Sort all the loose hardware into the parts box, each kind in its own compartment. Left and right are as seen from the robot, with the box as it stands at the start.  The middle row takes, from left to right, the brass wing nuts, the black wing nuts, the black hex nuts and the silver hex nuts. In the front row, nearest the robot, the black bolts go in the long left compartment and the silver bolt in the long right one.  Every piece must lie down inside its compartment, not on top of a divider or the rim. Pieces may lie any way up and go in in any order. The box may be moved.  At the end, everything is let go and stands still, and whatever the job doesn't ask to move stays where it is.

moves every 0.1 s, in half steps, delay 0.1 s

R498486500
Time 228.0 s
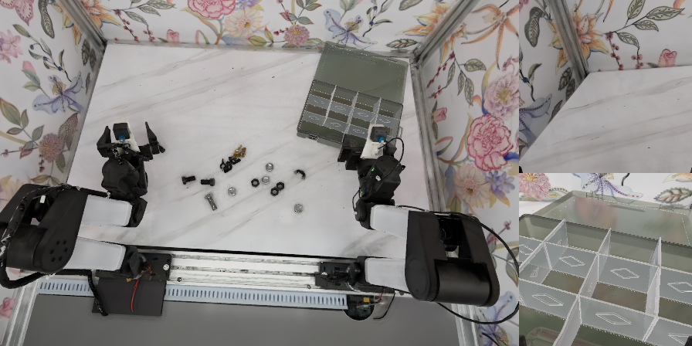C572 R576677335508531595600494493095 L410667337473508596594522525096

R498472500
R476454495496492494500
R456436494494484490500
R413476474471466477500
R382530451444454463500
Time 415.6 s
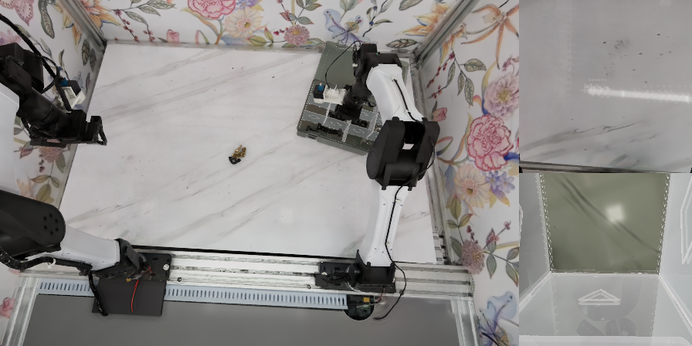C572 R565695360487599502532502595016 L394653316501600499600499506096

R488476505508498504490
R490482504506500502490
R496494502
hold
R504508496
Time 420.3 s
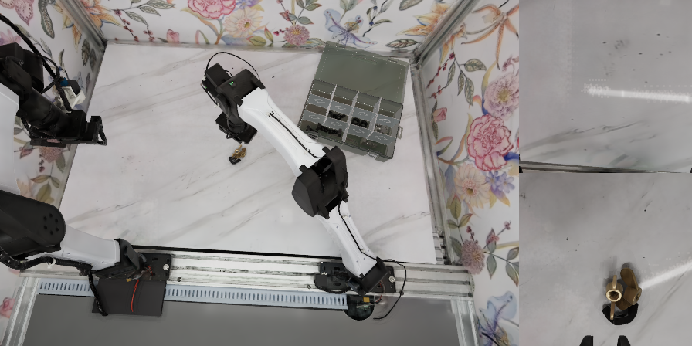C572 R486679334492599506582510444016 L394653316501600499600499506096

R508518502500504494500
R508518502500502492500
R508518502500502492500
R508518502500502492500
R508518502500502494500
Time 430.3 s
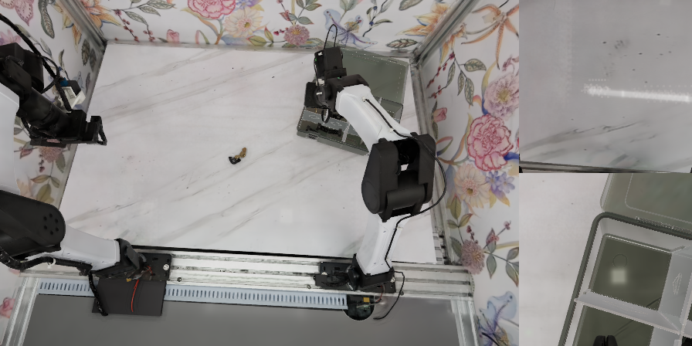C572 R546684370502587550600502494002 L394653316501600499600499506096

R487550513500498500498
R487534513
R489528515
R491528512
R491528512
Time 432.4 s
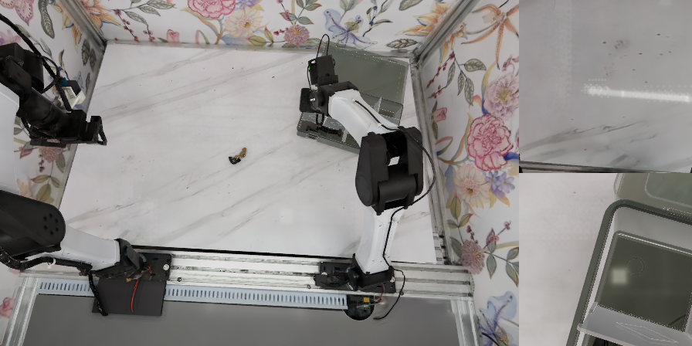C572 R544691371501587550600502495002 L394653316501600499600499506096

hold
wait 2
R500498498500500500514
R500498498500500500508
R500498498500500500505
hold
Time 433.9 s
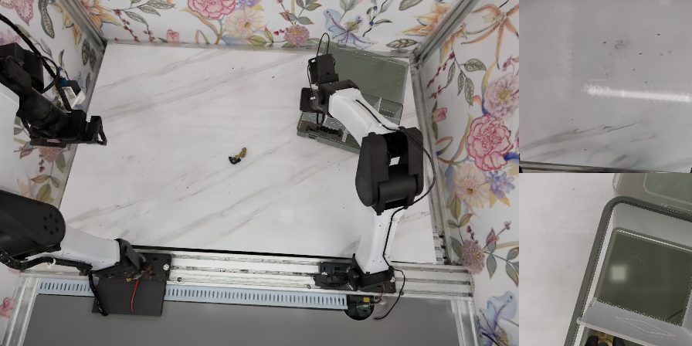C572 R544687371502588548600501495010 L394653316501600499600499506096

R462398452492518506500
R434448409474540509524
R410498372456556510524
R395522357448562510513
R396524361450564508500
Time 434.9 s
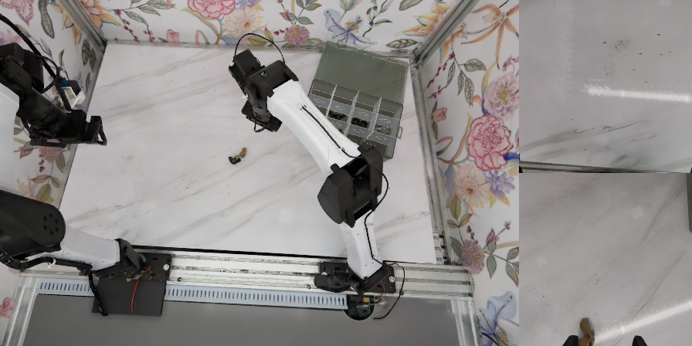C572 R500671339503598521585508449033 L394653316501600499600499506096

R424574423466536502500
R455572444472526497500
R474566459478520495500
R493554470482512493500
R501544480486508493500
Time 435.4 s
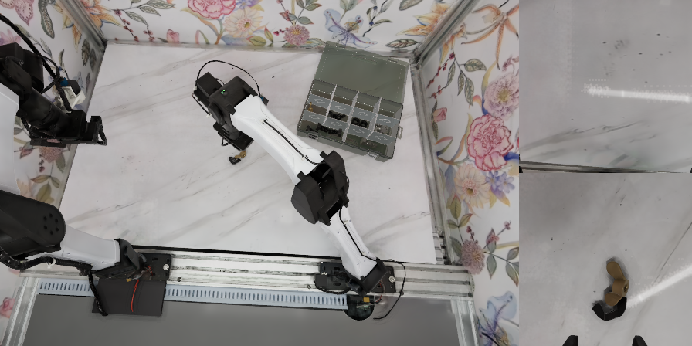C572 R487678329501599511578506437033 L394653316501600499600499506096

R507538486488506493500
R507534486488504493500
R507534486488502493500
R507534486488502493500
R507534486488502493500
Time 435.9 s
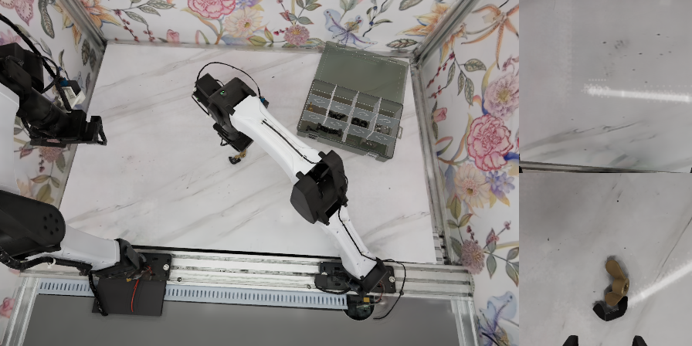C572 R486679329501600510576505436033 L394653316501600499600499506096

R507530488490502492500
R508518492494500494500
R504504496
R502496498
R500496500
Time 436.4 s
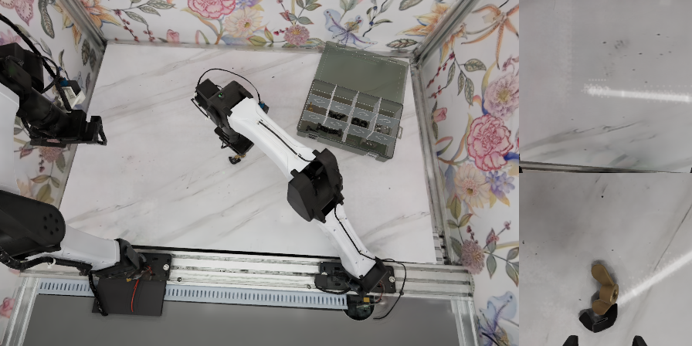C572 R488683328505600505576499435033 L394653316501600499600499506096

hold
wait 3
R494516504498500508500
R486534509499498514500
R492554508495500514500
R496556510495500516500
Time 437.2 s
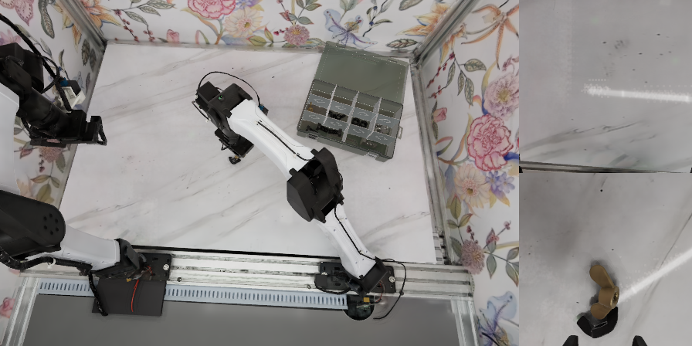C572 R487689326504600501576498435033 L394653316501600499600499506096

R497542514499500514500
R501536514502500510500
R501520512504500508500
R502516506502498504500
R500502508
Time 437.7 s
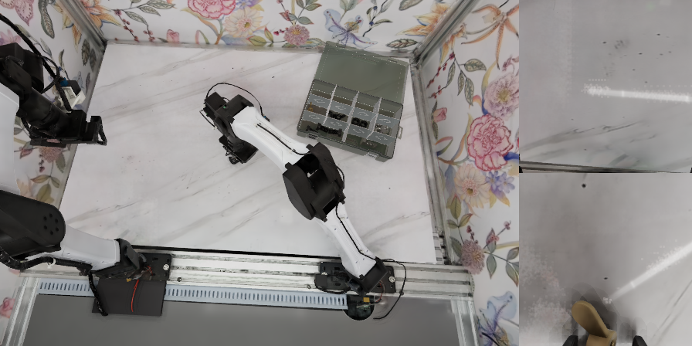C572 R488698326502600498576497435033 L394653316501600499600499506096

R500496508
R502496506
R500496506
R502496506
R502496506
R502496504
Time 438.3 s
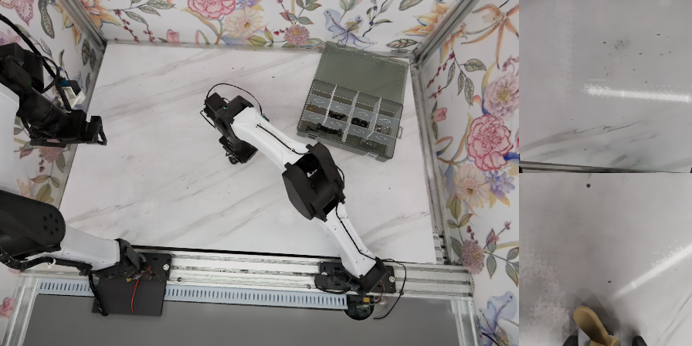C572 R487699326501600499576498435033 L394653316501600499600499506096

R504494504
R502492502
R502492504
R502492502
R500494502
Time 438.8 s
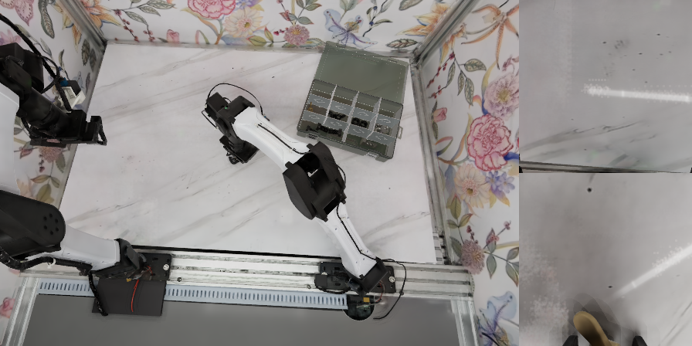C572 R488699327500600499576499435033 L394653316501600499600499506096

R500494500
R498494500
R498494500
R498494500
R500496500
hold
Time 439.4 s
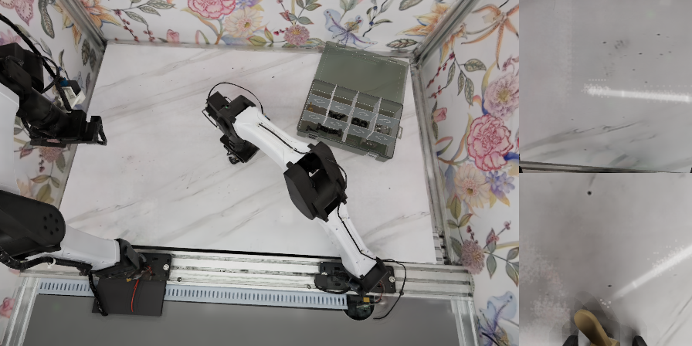C572 R488698327500600499576499435033 L394653316501600499600499506096

hold
hold
R500502500500500500466
R500502500500500500466
R500502500500500500483
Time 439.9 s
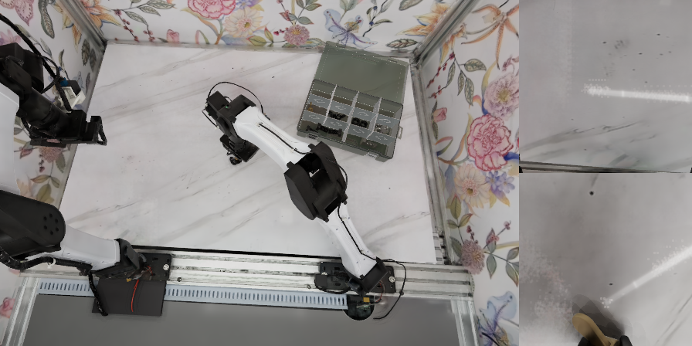C572 R488698327500600499576500435018 L394653316501600499600499506096

R500502500500500500483
R502502500500500500483
hold
hold
hold
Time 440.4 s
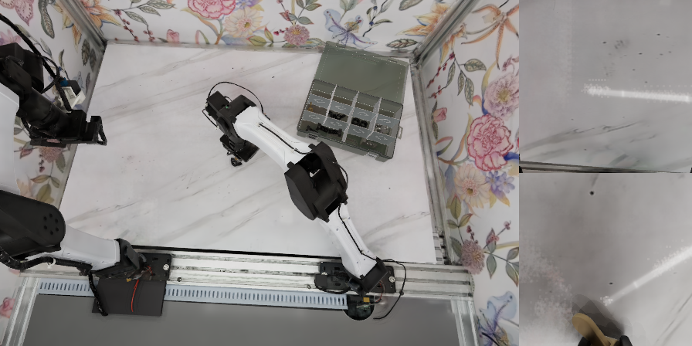C572 R488698327499600500576500435018 L394653316501600499600499506096

hold
R500492500
R502480500
R512436507500488498490
R525394513502478496490
R550368534506454494490
R582374542506434490490
R608418551507398480490
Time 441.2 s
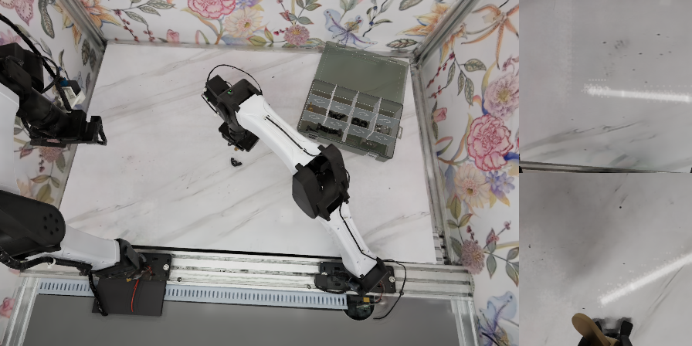C572 R491681333498600504586504449018 L394653316501600499600499506096

R619454561509368476490
R615480563511362475490
R605492565511364477490
R595494570513372481490
R588490578515374485490
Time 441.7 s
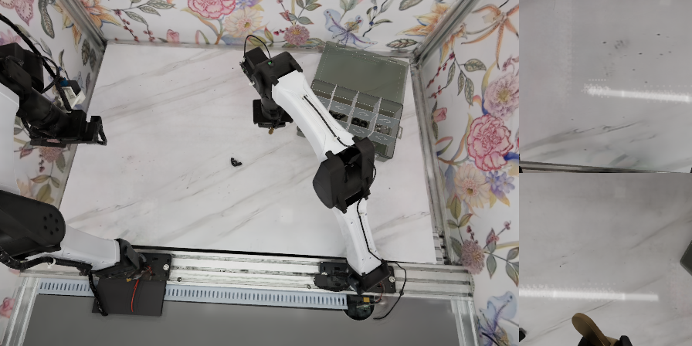C572 R516676344506600508598493518018 L394653316501600499600499506096

R586488580515376487490
R588486580515378487490
R588488578516380489490
R586488576516382489490
R575492573516396491490
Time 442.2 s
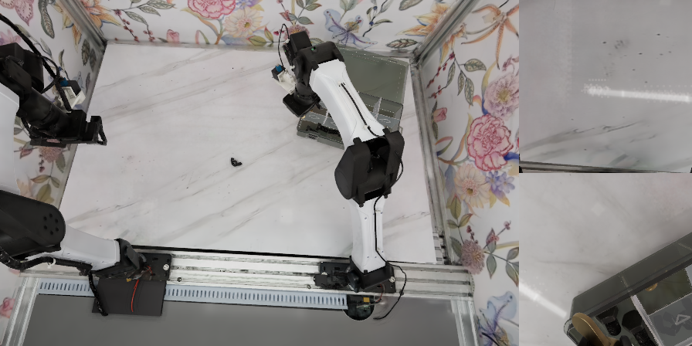C572 R537676358505599516564484575018 L394653316501600499600499506096

R563494573518410493490
R537518564516436499490
R517542557516458503490
R500570540510476506490
R493590524502486506490
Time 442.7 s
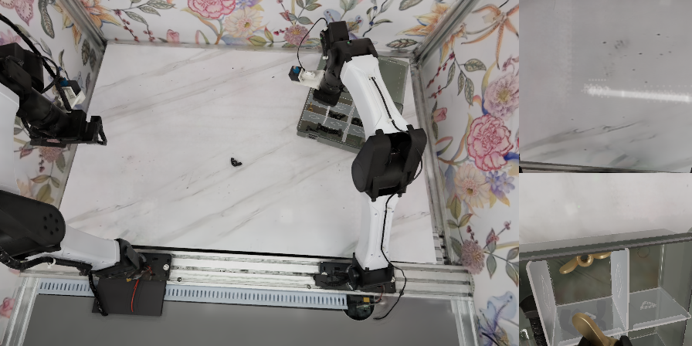C572 R550680367503597523534477591018 L394653316501600499600499506096

R487574517502492508490
R487558519502496508490
R487546513500496508490
R486536511498498508490
R486534507498498506490
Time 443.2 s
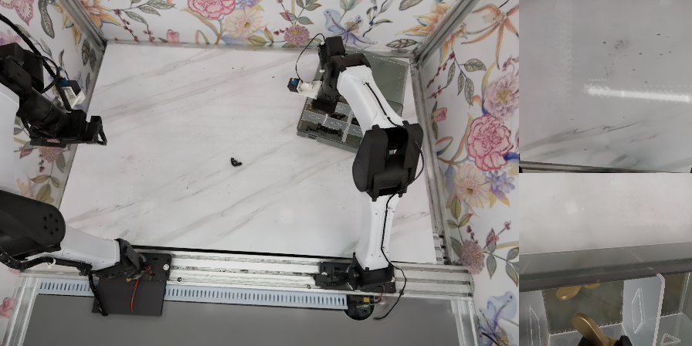C572 R550687367502597524532477592018 L394653316501600499600499506096

R486532505496498506490
R486532505496498506490
R488528507496498506490
R488528507496498506490
R488528507496498506490
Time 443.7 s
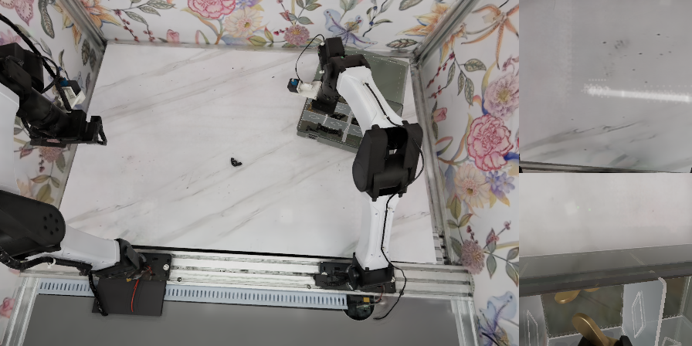C572 R550688367502597524532477592018 L394653316501600499600499506096

R490526506498498506490
R492518506
R494506506
R496500502
hold
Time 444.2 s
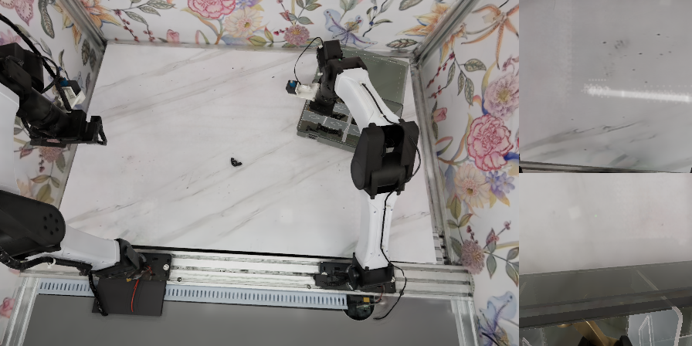C572 R548691368499597523532479592018 L394653316501600499600499506096

hold
hold
hold
R502500498498500500514
R502500498498500498508
R502500498498500498507
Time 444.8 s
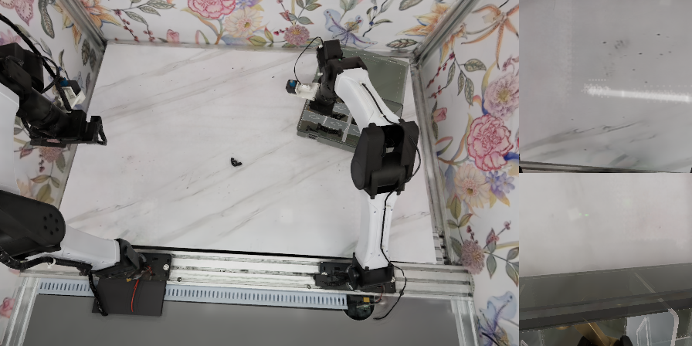C572 R548691368499597523531478592028 L394653316501600499600499506096

hold
hold
hold
hold
R500486498
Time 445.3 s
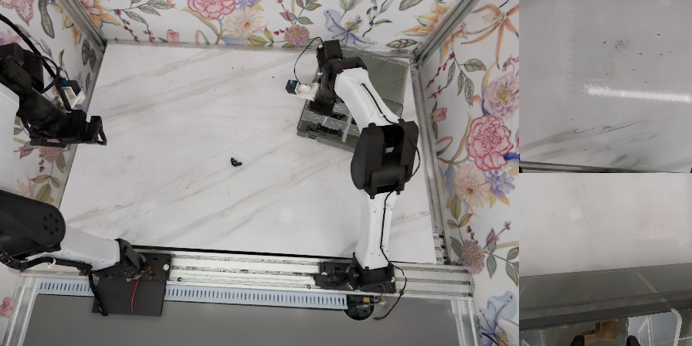C572 R548691368499597522531479593026 L394653316501600499600499506096

R500474498
R498434496
R496398494
R491398488
R487422477
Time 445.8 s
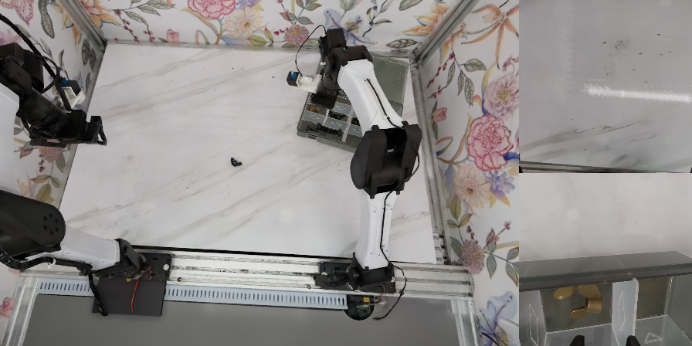C572 R548677370498596527532475592026 L394653316501600499600499506096

R459472444486504499500
R432496423480508499500
R396498405480510499505
R375490392482510501505
R369474386486510501500
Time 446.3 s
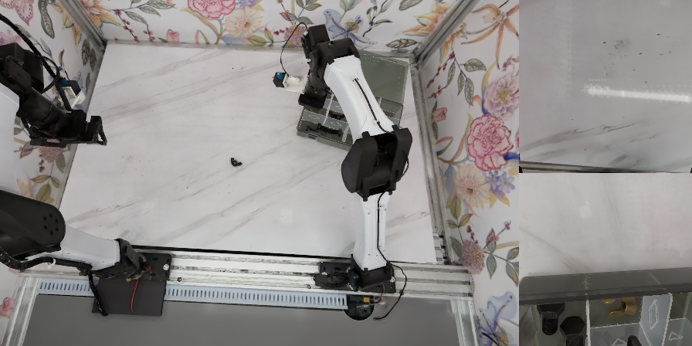C572 R533679358500599514530487594030 L394653316501600499600499506096

R371462386488512501500
R375458390490512502500
R377462392490512500500
R373468398490512502500
R366478406492510504500
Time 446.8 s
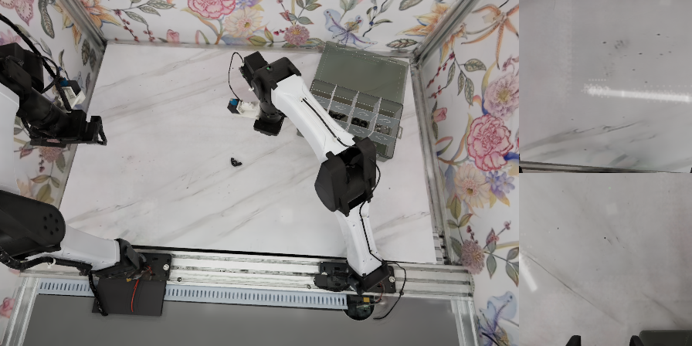C572 R503675337500600507528493596030 L394653316501600499600499506096

R382514419490510504500
R405550428486508501500
R441558447486508499500
R458544466492506498500
R479524483496506500500
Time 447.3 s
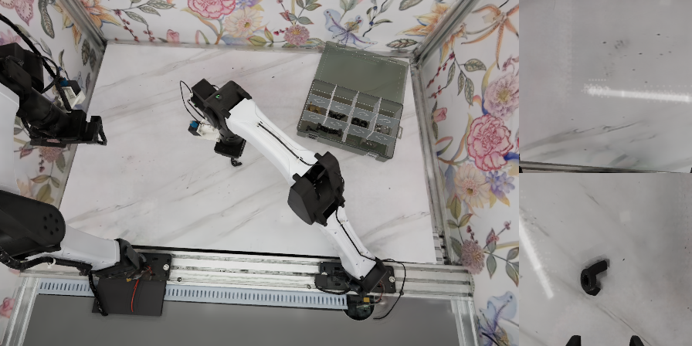C572 R483681323500600501527499596030 L394653316501600499600499506096

R487514489498506500500
R492508494
R492508494
R494508494
R494508494
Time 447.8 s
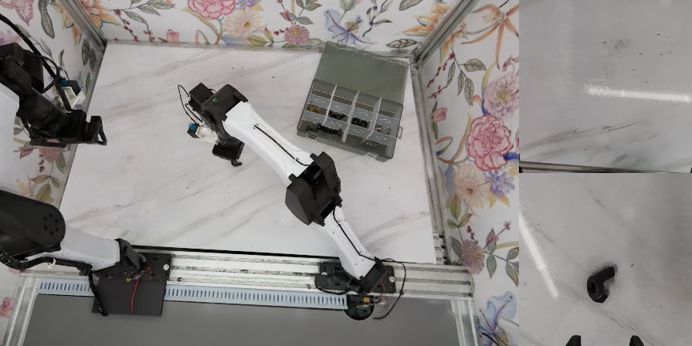C572 R483682323500600501529499596030 L394653316501600499600499506096

R494506494
R494506494
R498506494
R500506496
R502504498
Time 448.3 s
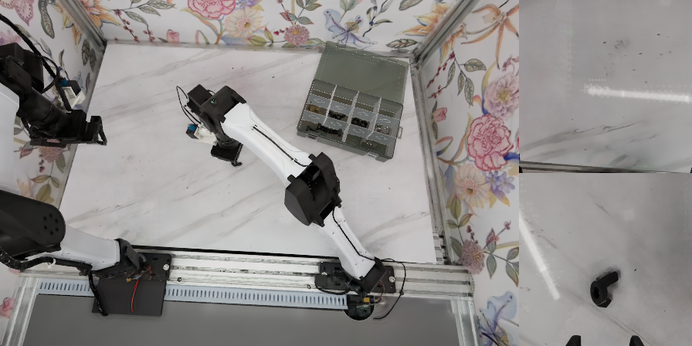C572 R482683322500600501530499595030 L394653316501600499600499506096

hold
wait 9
R498498504502510502500
R494498506502522504500
R492516504502540506500
R490534502502556506500
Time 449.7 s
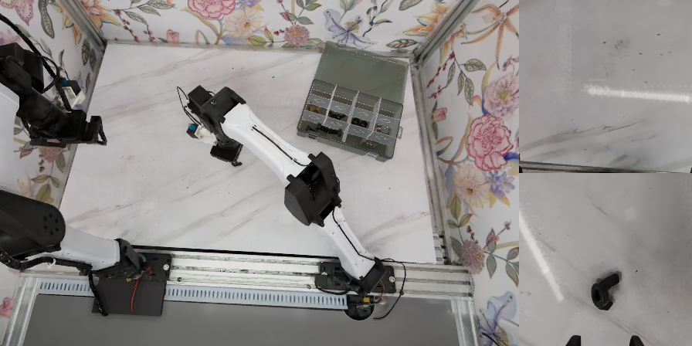C572 R482684323499600501537499593030 L394653316501600499600499506096

R494550498502548504500
R492542502504536506500
R488530507508518508500
R488520507508508508500
R488506507506504508500
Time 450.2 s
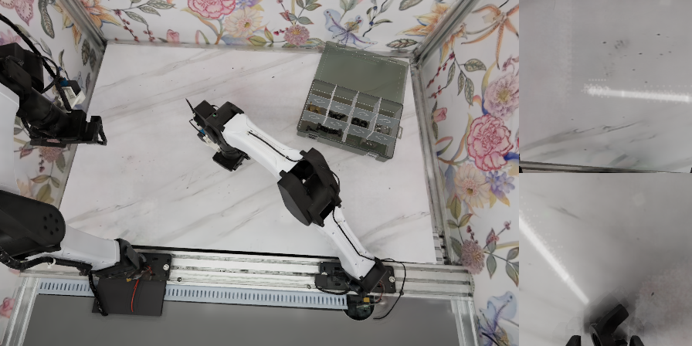C572 R484698320503600497555500583030 L394653316501600499600499506096

R490496504506502506500
R492494502504500504500
R494492502504500504500
R494492502504500504500
R492492502504500504500
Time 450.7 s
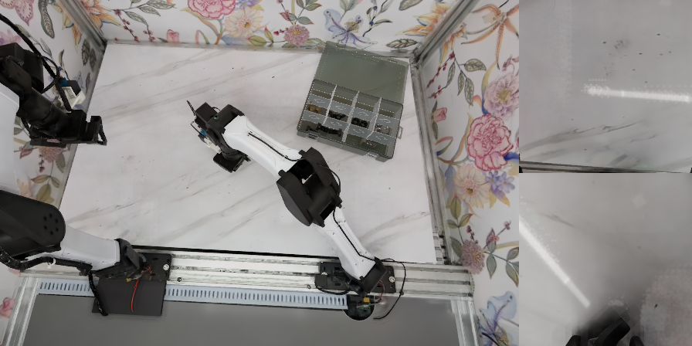C572 R484699320502600498556500583030 L394653316501600499600499506096

R492492502
R492492502
R494492502
R494492502
R494492502
R496492500
R498494500
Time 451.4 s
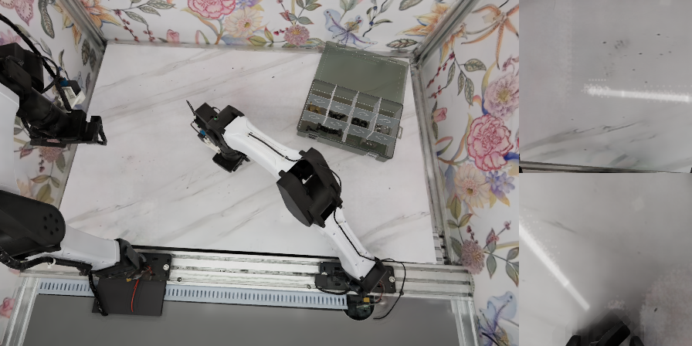C572 R483699321501600500555500583030 L394653316501600499600499506096

R502492500500500500469
R502492500500500500469
R502492500500500500484
R502494500500500500483
R502494498500500500483
R502496498
R502496500
R502496500
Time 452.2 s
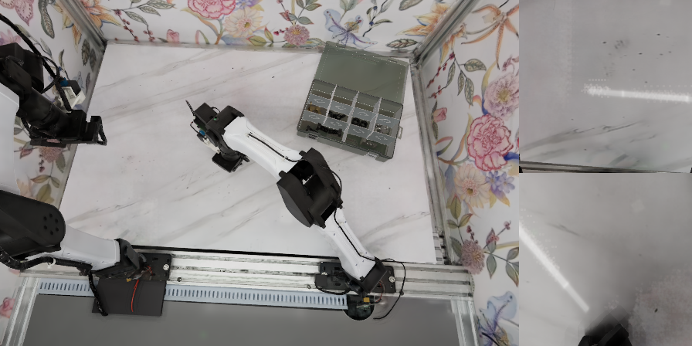C572 R483698321500600500555500583017 L394653316501600499600499506096

R500496500
hold
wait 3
R502490500
R502478500
R512434505500512500490
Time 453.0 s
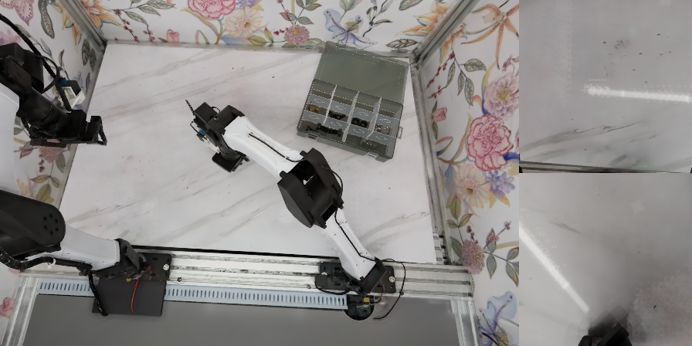C572 R483698321500600500555500583017 L394653316501600499600499506096

R523392513500522500490
R547372528500548502490
R574370533498570502490
R602416539492600500490
R610460543488620501490
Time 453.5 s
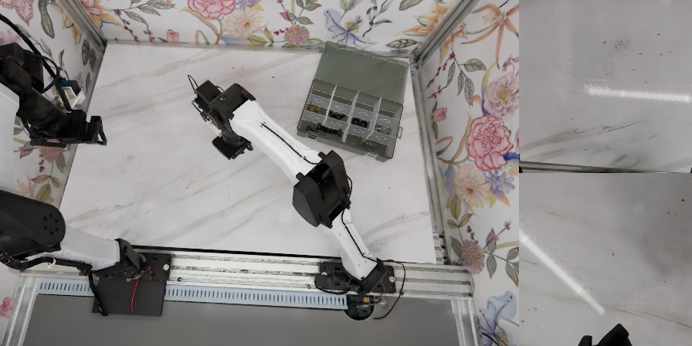C572 R490676326497600503577501564017 L394653316501600499600499506096

R606494541486622501490
R602510537486618501490
R596510538488614501490
R594504542492612502490
R594500546494610502490
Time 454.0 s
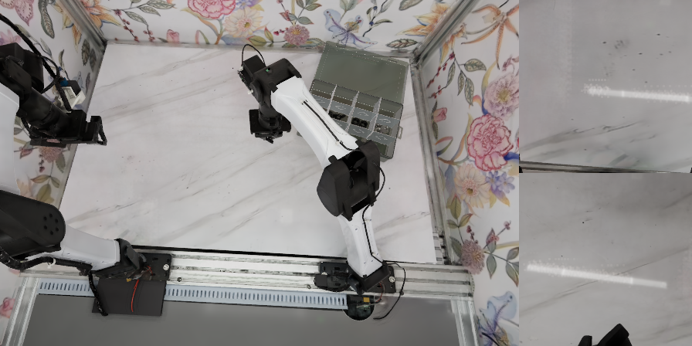C572 R511676334497600497600502495017 L394653316501600499600499506096

R594498550496610502490
R594500552496610502490
R594502550496610500490
R594502548496610500490
R594502550496610500490
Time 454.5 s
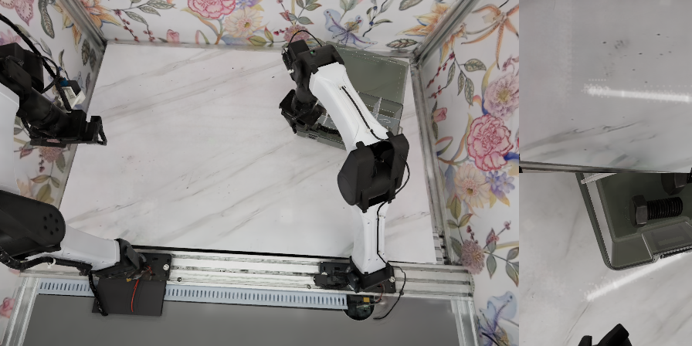C572 R531675342494600496574502433017 L394653316501600499600499506096

R595502554496610500490
R595506556494610500490
R596520550488610501490
R598538542482610501490
R594546542482602501490
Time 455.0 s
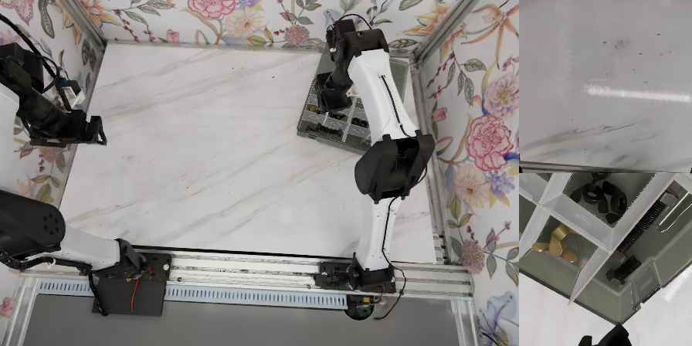C572 R549670354491599505515506401017 L394653316501600499600499506096

R590544546488594503490
R570560545494572502490
R556578535496552500490
R533600521494528500490
R523614511494514498490
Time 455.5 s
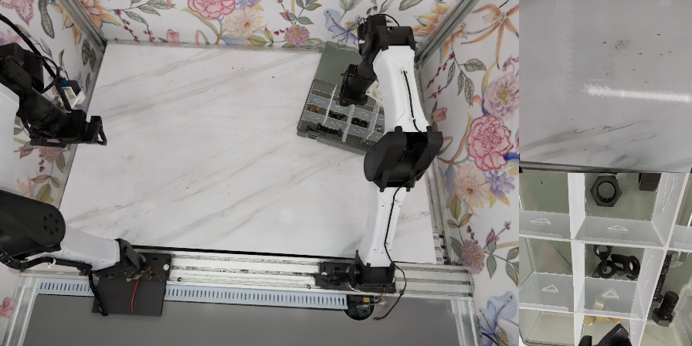C572 R563677361491599507471504404017 L394653316501600499600499506096

R512598503494506498490
R510568502498504498490
R510534508
R510522504502502498490
R508508506
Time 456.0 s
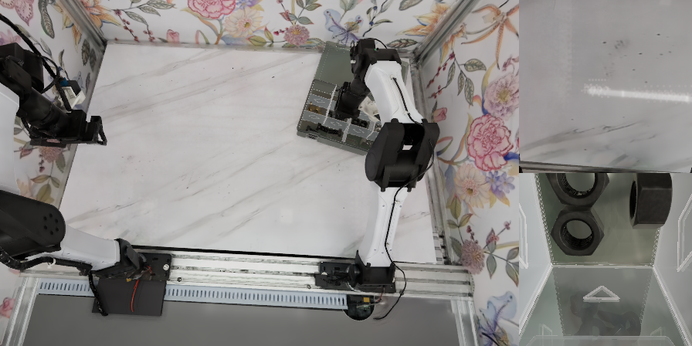C572 R563692358491600501470498405017 L394653316501600499600499506096

R508498508
R508496506
R508498504
R508498504
R508498504
R506498502
R506498502
R506498502
R506498502
R506500502
R506500502
